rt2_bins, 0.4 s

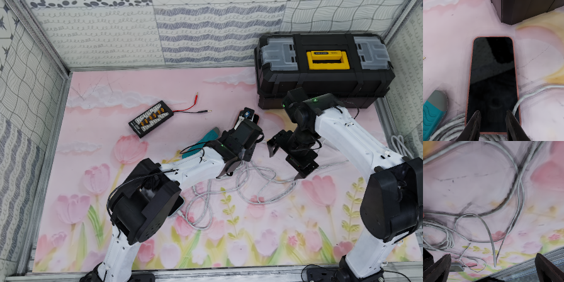R 301 -166 106, -16 19 -97, -78 -63 0, 87. L 415 -52 52, 63 -22 -74, -38 -92 -5, 27. Camera -18 42 921, 44 0 -90, -3 -100 -1

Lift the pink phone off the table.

0 129 127 128 128 127 129 0 132 127 123 127 128 128 181
